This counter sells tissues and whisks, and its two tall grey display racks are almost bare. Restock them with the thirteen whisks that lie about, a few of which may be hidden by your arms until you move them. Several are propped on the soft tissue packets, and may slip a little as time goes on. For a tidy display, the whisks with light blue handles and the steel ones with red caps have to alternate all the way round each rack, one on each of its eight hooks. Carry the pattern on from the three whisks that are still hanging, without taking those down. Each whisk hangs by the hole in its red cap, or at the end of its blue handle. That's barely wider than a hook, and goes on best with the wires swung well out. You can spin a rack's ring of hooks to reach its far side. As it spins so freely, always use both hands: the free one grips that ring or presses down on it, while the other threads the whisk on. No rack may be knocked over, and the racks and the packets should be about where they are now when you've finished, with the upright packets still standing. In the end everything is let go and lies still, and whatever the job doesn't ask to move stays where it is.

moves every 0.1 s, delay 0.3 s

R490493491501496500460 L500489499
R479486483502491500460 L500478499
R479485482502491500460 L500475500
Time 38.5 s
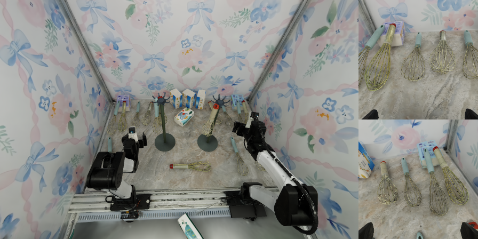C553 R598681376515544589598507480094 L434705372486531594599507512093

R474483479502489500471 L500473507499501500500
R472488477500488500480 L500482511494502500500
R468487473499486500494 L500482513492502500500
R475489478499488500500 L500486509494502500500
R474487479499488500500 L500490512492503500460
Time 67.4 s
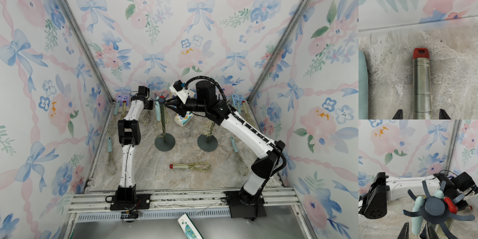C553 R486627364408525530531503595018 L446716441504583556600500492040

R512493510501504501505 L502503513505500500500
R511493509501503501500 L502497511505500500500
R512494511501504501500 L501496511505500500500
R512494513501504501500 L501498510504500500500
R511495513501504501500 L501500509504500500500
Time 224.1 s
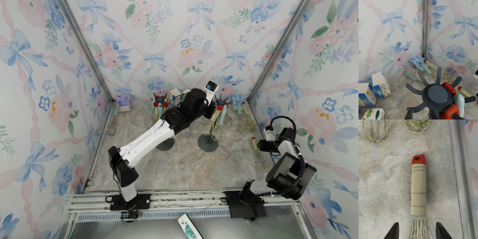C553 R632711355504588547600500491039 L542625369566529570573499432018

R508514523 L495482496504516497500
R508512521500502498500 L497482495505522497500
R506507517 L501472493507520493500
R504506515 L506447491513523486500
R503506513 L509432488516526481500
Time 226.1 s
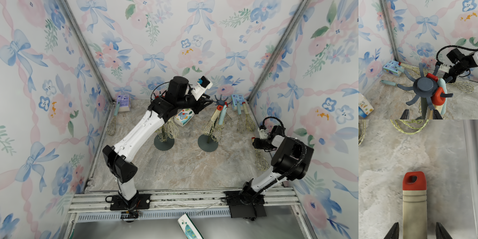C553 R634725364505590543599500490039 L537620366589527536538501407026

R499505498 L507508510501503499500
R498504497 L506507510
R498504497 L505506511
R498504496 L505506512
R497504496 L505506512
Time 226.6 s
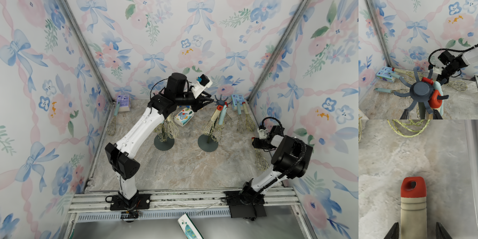C553 R634727366505590544599499490039 L538620366593525527528502404026

R497504496 L504504510
R497504496 L502500505
R498503496 L500497502
R498502497 L499498501
R499501499
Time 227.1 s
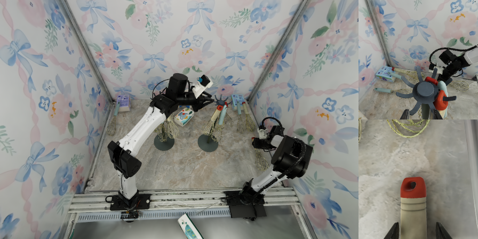C553 R634727366505590544599499490039 L539622369593526527527502404026

hold
hold
hold
hold
hold
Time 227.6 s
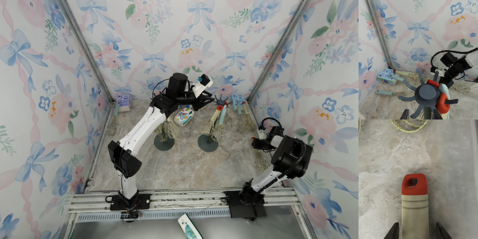C553 R634727365505590543599500490039 L539621369593524527528503404026

hold
L499498499
L499498499
R500500500500500500461 L499498499
R500500499500500500461 L499498499
R500500500500500500475 L499498498
R500500500500500500475 L499498498
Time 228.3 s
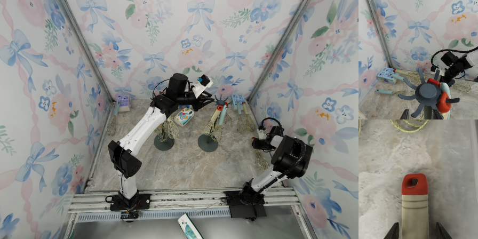C553 R634727365505590543599500490032 L539622370593524528528503404026

R500500500500500500475 L499498498
R499488498 L501502501500501501500
R498476497 L503506503499502501500
R497462495 L505508505499503501500
R498448497 L507511507498503502500
R502452502503500498490 L508513506498503502500
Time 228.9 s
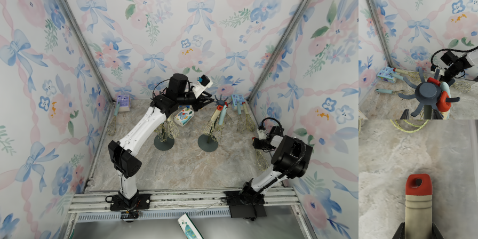C553 R633727365505590542599500490026 L539622369593525528528502404026

R500451501504499499490 L509518507497504502500
R496453497 L509521507497504503500
R495458495 L509519507497504502500
R492451497505499500490 L508516506498504502500
R488448496506498501490 L507512503499503501500
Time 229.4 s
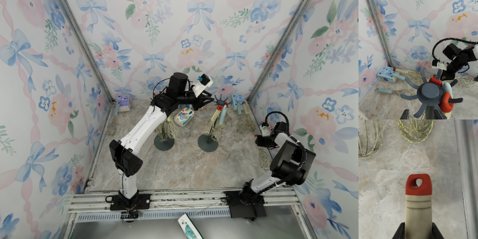C553 R632715363504591541599500490026 L540623371593526527527502404026

R488454497506498501490 L506508502499503501500
R481453497508497502490 L505507502
R475455496510496504490 L505507502
R475460496510496505490 L506508502
R472458497512496505490 L505509502
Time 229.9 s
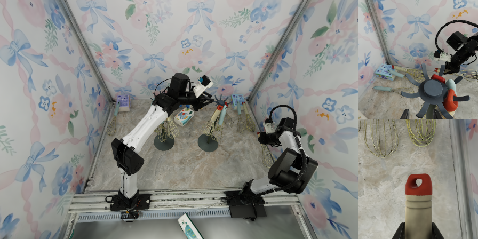C553 R630703360503591542599501490026 L540625372593527526527500404026

R469457497513495506490 L504507502
R471461499512495505490 L502502500
R469461497513495506490 L500498496501501500487
R466461496513495507490 L499497491501501500487
R470465497512496506490 L499497491500501500493
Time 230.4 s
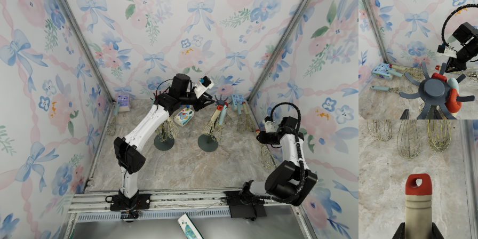C553 R621692358497587549600506495026 L542627372593528523525500403026

R467463495513496507490 L499497487
R465463494513496508490 L499496483500502500500
R469467495511496507490 L499495483
R467466494512495507490 L499490481
R466465494512495508490 L500487478502503498500
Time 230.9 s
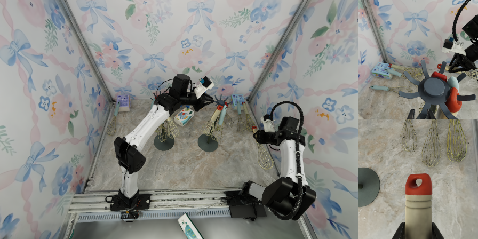C553 R610680355489580559599512502026 L542629372593529523524499403014

R470467495512496507490 L500487478502503498500
R468463494513496507490 L502486478502503498500
R466461493513496508490 L504486477502504498500
R470464494512496507490 L504486478502504498500
R469461494513496507490 L505486478502504498506
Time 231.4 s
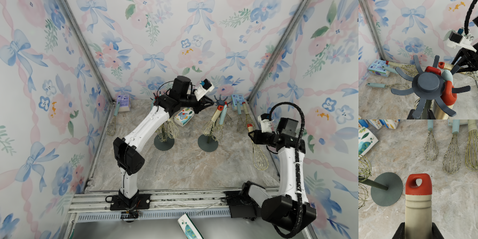C553 R599672352480573565598518509026 L542630370593531521523498403014

R469458494514496507490 L504486478502503498506
R472460496514496506490 L503486480503503498500
R472456495516497506490 L501486483502502498500
R472453496517498507490 L500487485502502498500
R476455498516499506490 L500487486502502498500
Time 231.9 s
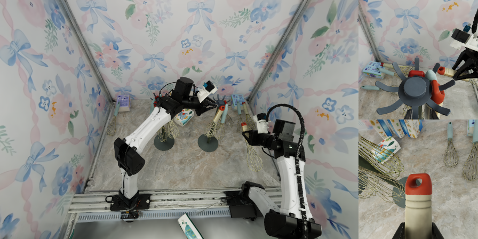C553 R586664348470565570595525518026 L545630367593531518520498402019

R477452498517500506490 L500487486502501498500
R476449499518500506490 L500487486502501498500
R479452499517500506490 L499488487502501498500
R479450499518501507490 L496483488503501497500
R478448499519502508490 L493482491503500497500
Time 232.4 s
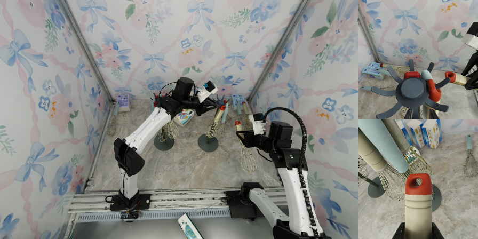C553 R574655344460555573591530528026 L545630366594530518519498402019

R480449499519502508490 L493486497503499497500
R480445503520502510490 L493486497503499497500
R481443508521503511490 L493485497503499497500
R480444513521502512490 L495490499
R481447517520502512490 L497494502
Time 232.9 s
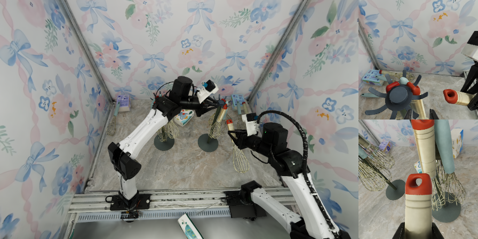C553 R561647340451546574587531539026 L543622359595526517517502402019

R492454516517504510490 L499499504
R499462516514504509490 L499504513499498500507
R505468515513504508490 L497506519499497500507
R506472515512503508490 L496507522499496500500
R505475512510502507490 L497507522499496500500
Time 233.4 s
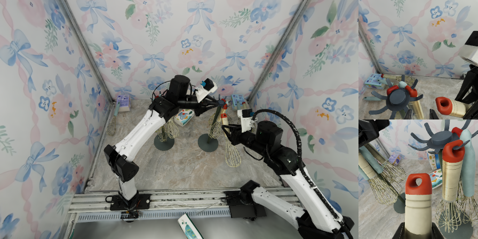C553 R552640344447536577584532544026 L542618357596524518517504402021

R502478507509500505490 L497507524499495501500
R500478504509500505490 L498508524499496501500
R501477502509500505490 L499509525499496501500
R501477501509500505490 L499514527498495502500
R502477501509500504490 L499517527497495502500
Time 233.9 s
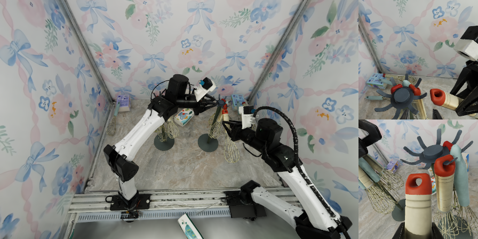C553 R553639348448532579585533542026 L540617359595523519518505402026

R502480501508501504490 L500517526497496502500
R501485501506501503490 L500515524498496502500
R501489500504500502490 L501514522498496502500
R501493500 L501513519498497501500
R501497500 L501512518498497501500
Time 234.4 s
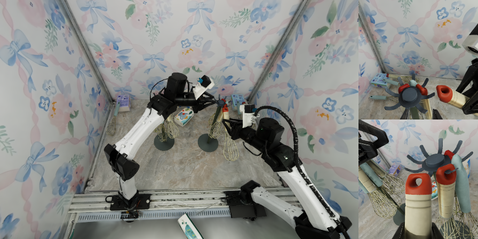C553 R553636349447527581584533544026 L539617362595523521520505402026

L501512518498497501500
L501512518498497501500
L501510516498497501500
L501507511
L500500505
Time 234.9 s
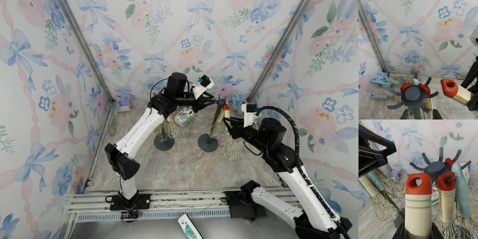C553 R553634349447524581583533544026 L539618364595523522521505402026

L499496501
L499495501
L499498501
hold
R500502499
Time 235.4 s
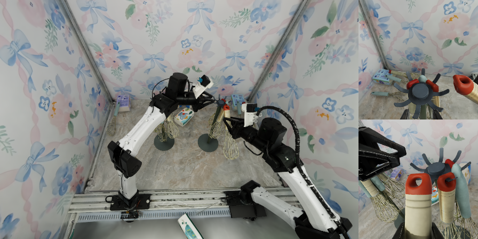C553 R553633349447524581583533545026 L539621367594524523523503403026

R500502499
R500502500
hold
hold
hold
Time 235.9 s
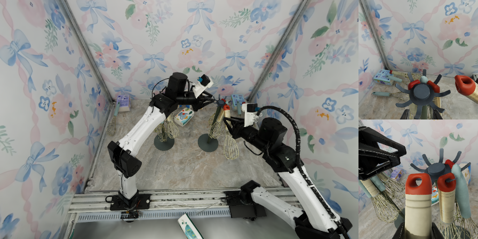C553 R553633349447524581583533545026 L539620367594524524523503403026

L501504501499500501500
L503509502
L505513503498501502500
L506517505497501503500
L508522506496501503500
L509524507496501504500
L507519504497501503500
L505514502497501502500
L504510500
L503509500
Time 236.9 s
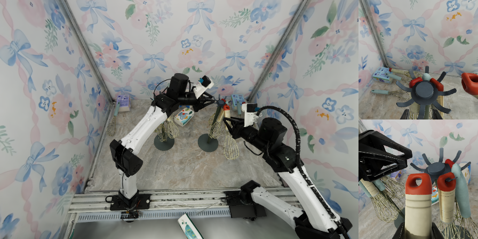C553 R553633349447524581583533545026 L541624369594526523524502403026

L503509500
L503509500
L504509496498502502488
L505509493498502502488
L505507489498503502493
L505507487498503502500
L506505484499504501500
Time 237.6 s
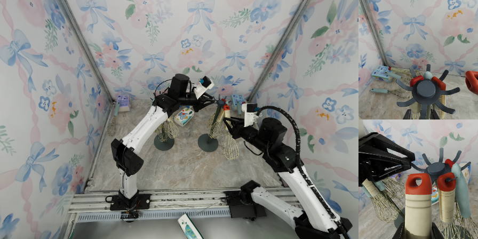C553 R553633349447524581583533545026 L541625370594527523524501403018

L506504482499504501500
L506499482500504501500
L506493481501504500500
L504491483501503499500
L501491486501503499500
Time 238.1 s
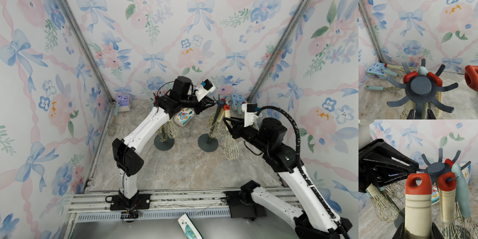C553 R553633349447524581583533545026 L543629368593529520522499402014

L500491488
L499491489
L495483486503502498500
L492475482504502497500
L489467479506502496500
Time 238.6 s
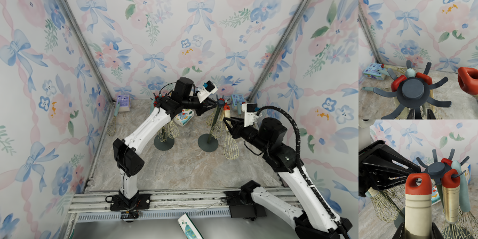C553 R553633349447524581583533545026 L545629366594530519520499402014

L487462476506502495500
L489468479505502496500
L493478483504502497500
L495488495502501498512
L495494502501500499512
